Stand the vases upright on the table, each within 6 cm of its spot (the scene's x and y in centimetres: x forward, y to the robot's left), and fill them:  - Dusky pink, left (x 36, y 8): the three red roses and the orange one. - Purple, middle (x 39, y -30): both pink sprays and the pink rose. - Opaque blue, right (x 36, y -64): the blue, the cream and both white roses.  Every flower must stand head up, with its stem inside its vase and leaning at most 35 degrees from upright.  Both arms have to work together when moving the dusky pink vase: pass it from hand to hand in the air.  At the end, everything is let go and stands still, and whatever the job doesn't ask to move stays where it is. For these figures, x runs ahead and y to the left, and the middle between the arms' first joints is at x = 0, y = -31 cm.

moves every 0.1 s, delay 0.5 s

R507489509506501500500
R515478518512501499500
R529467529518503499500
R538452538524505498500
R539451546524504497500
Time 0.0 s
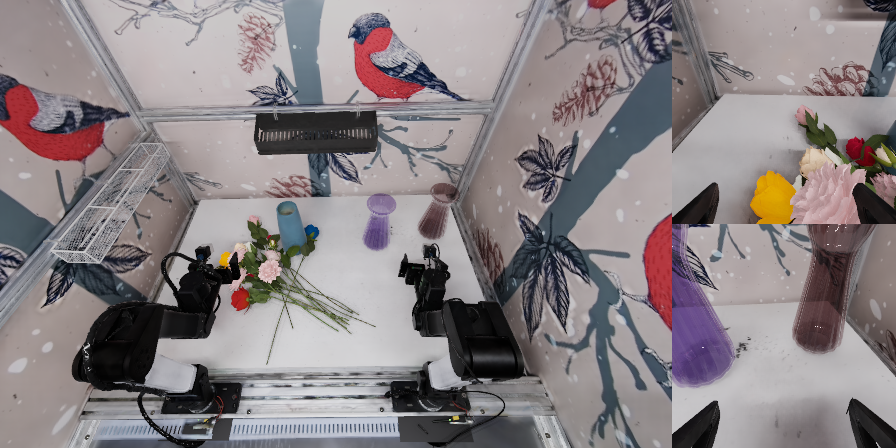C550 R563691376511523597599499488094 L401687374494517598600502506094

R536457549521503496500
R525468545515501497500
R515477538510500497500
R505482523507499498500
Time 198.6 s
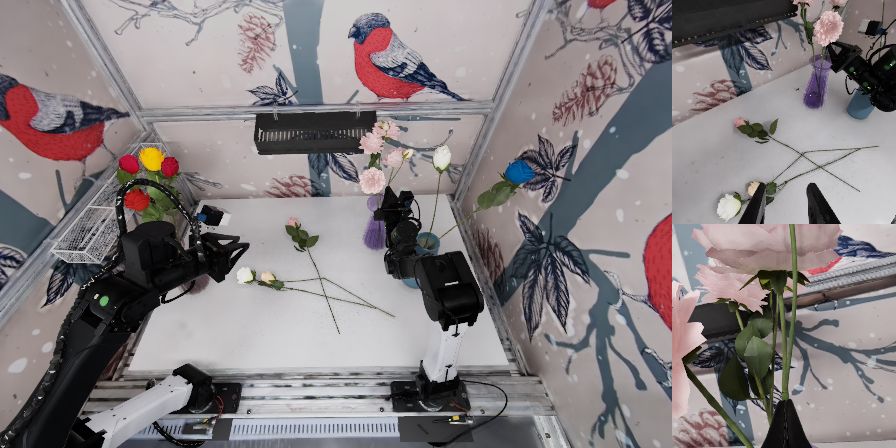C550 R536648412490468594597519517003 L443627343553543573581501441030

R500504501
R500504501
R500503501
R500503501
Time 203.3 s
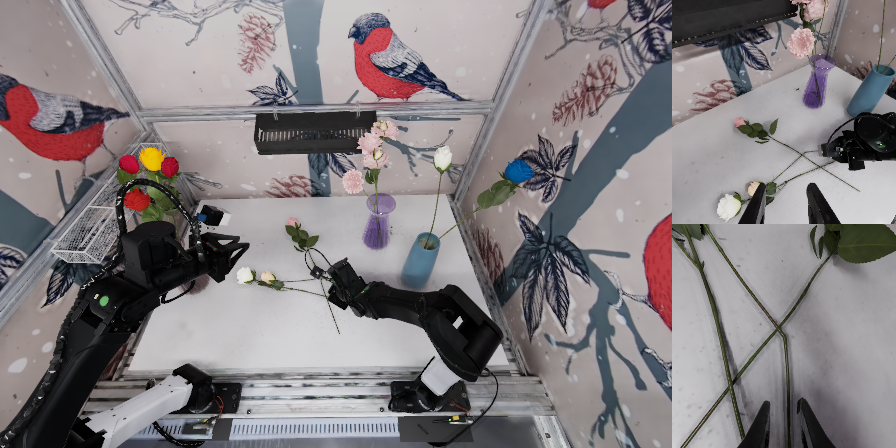C550 R493704359467577555552467578023 L443627343553543573581501441030

R487521494484492497500
R488522499492495499500
R491508501499496502500
R490496504503497504500
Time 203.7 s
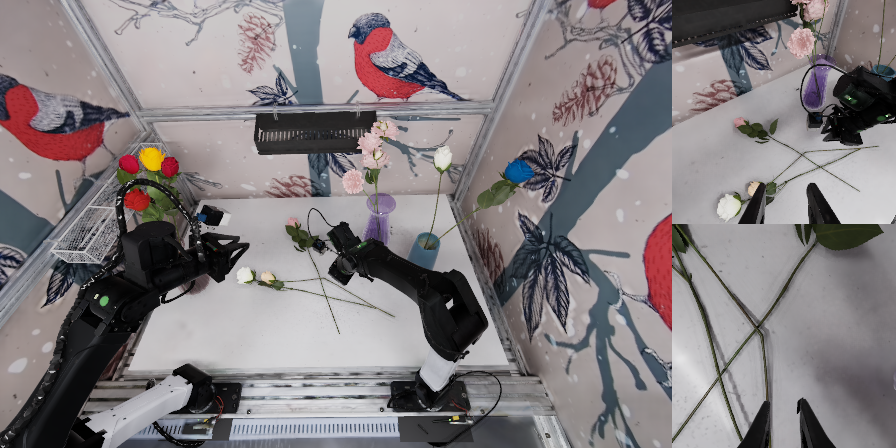C550 R495695365473591531554488583023 L443627343553543573581501441030

R491491505504497505500
R492492505503497504500
R493492504503498504500
R492492504503498504500
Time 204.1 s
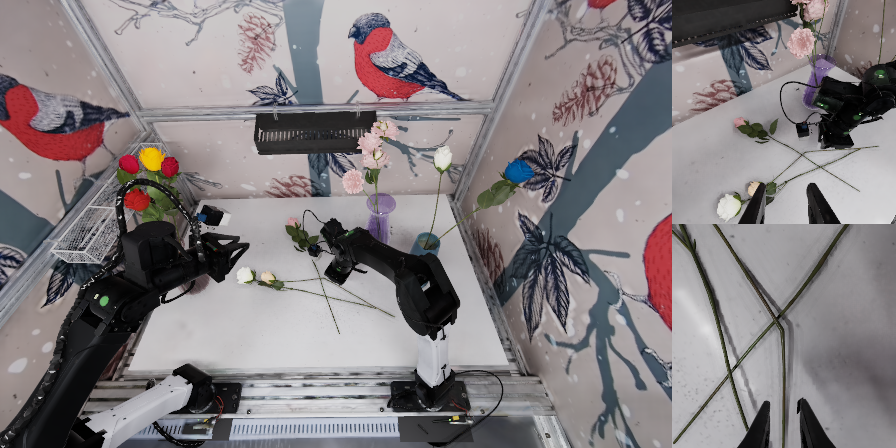C550 R493704363479597511550501587023 L443627343553543573581501441030

R493492504503498503500
R495493503503498503500
R497493503502499502500
R498493502
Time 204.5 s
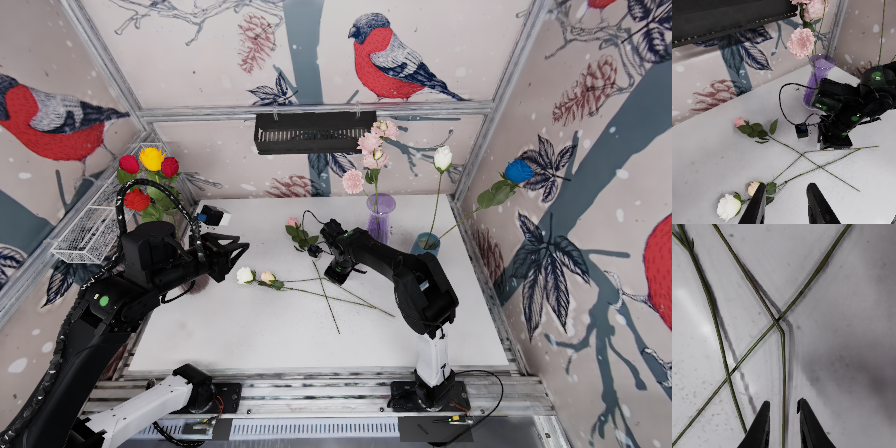C550 R493705363479597511550501587023 L443627343553543573581501441030

R499494501
R499494501
R499494502
R499494502
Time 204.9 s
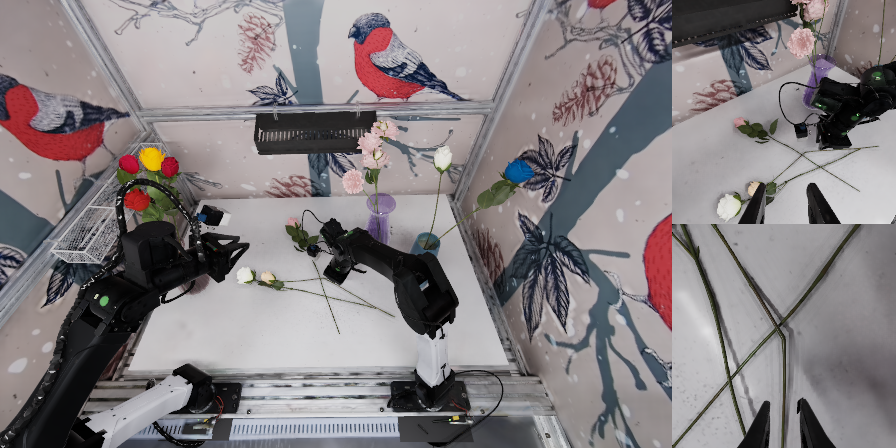C550 R492705364476596512548501588023 L443627343553543573581501441030

R500495501
R500496501
R500497501
hold
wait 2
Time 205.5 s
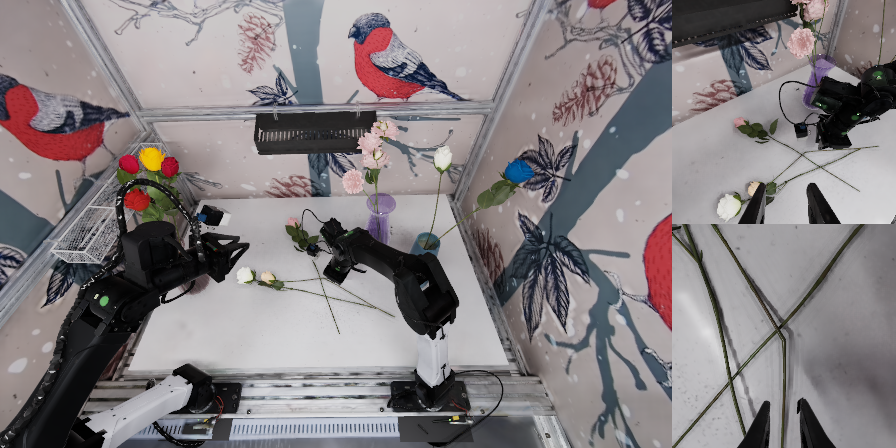C550 R492704364476596512548501588023 L443627343553543573581501441030

hold
R496509503501500500500
R492516506501500501500
R491523506
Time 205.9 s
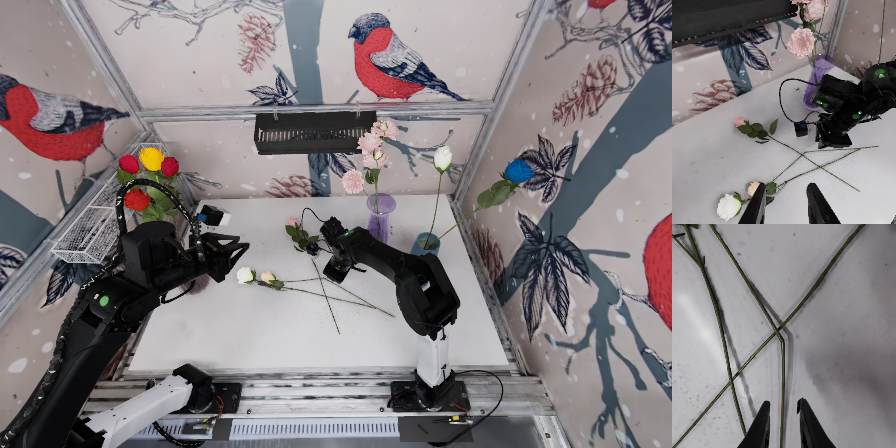C550 R491703364475596513548500588023 L443627343553543573581501441030

R491531505
R493538501
R495542498497500497500
R496541495496500497500
R496538494496500497500
R498532494496500497500
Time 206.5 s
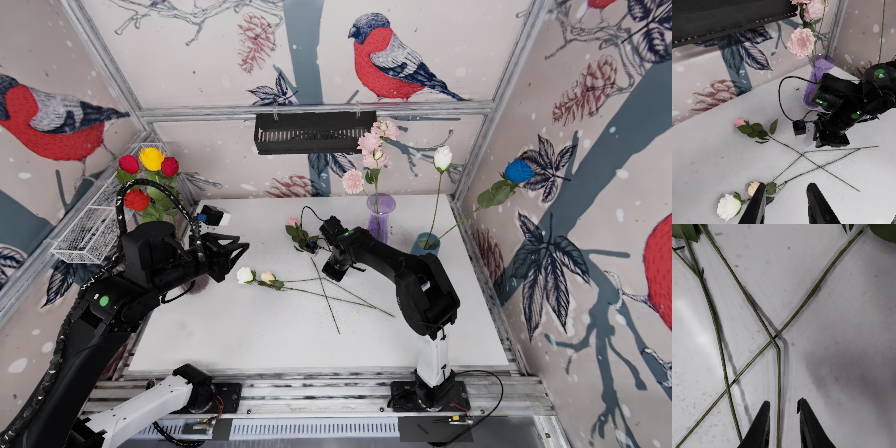C550 R490703366473595516548499588023 L443627343553543573581501441030

R500528493496501497500
R501524493496501497500
R501522493496500497500
R501523492496500497500
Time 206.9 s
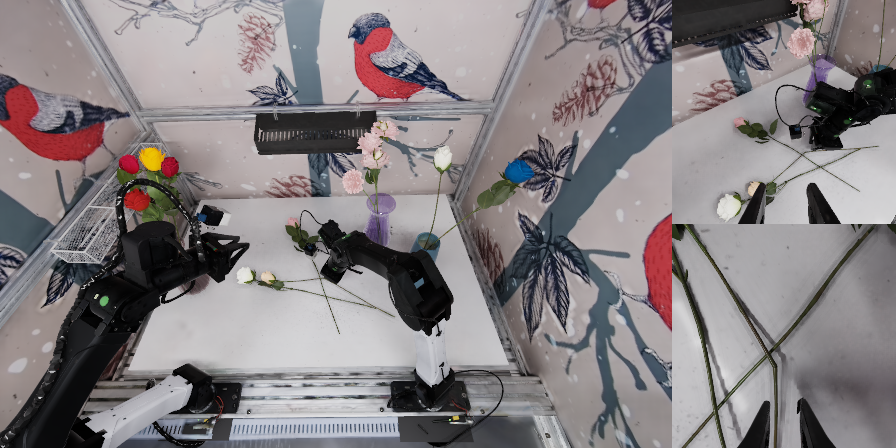C550 R488709368473595516548499588023 L443627343553543573581501441030

R502523492496500497500
R502520492496500497500
R501512495498500498500
R500503499
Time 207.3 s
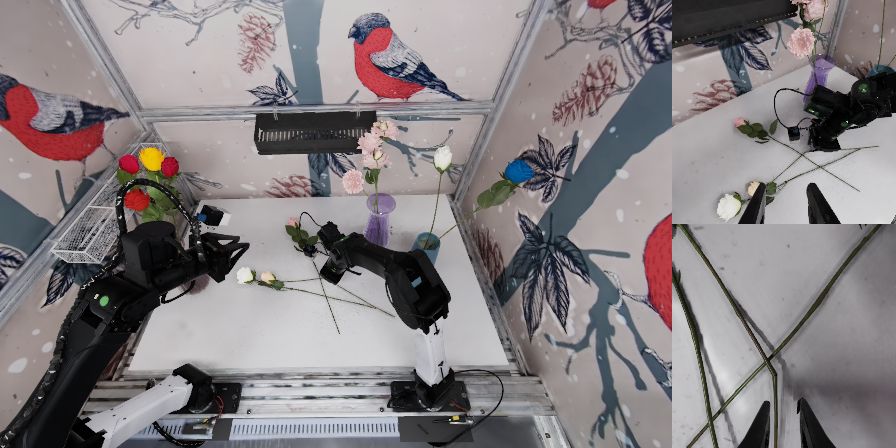C550 R487710368472595516548499588023 L443627343553543573581501441030

hold
hold
hold
hold
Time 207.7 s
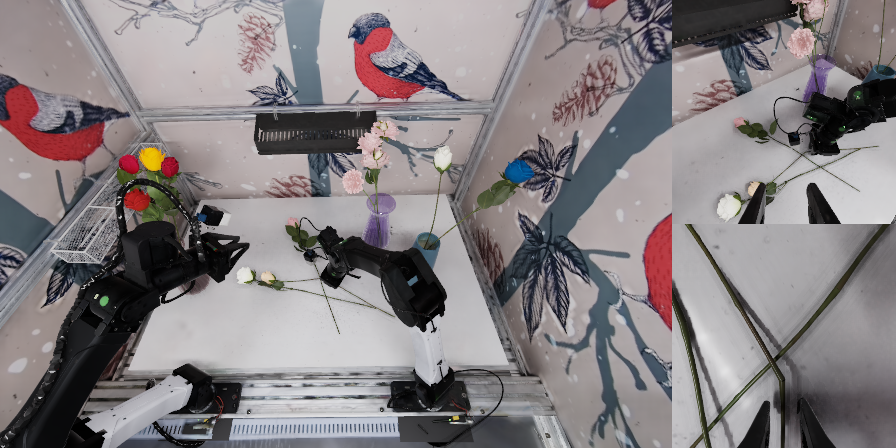C550 R488716366475596513548501588023 L443627343553543573581501441030

hold
hold
hold
hold
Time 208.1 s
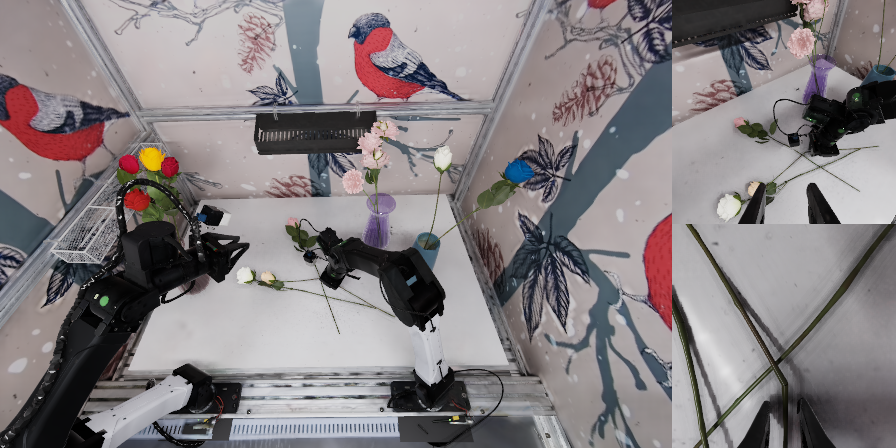C550 R488716366475596513548501588023 L443627343553543573581501441030

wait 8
R500499501500500500476
R500499501500500500476
R500500501500500500491
hold
R499499501
R499498501
R502490503503499502498
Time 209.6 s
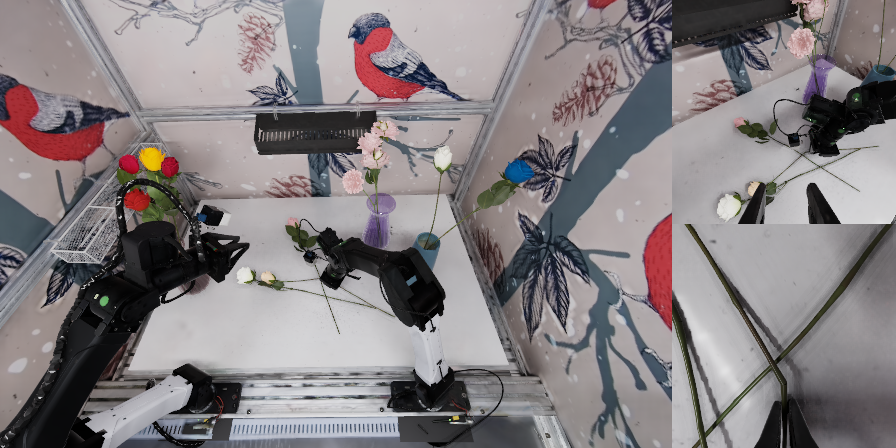C550 R488716366475596513548500588006 L443627343553543573581501441030

R505481505505499504498
R510472507508499506498
R512464510511499507498
R516460514514502508498
R519458516516504507498
R524454515519510506498
R529449517522516505498
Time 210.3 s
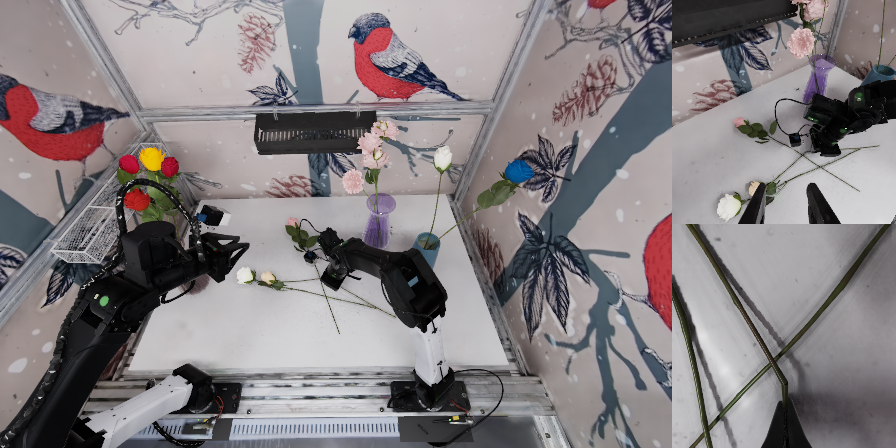C550 R489715365475596514547500588003 L443627343553543573581501441030

R536443515523522506498
R540438515522526508498
R545434515522528508498
R547432514523528507498
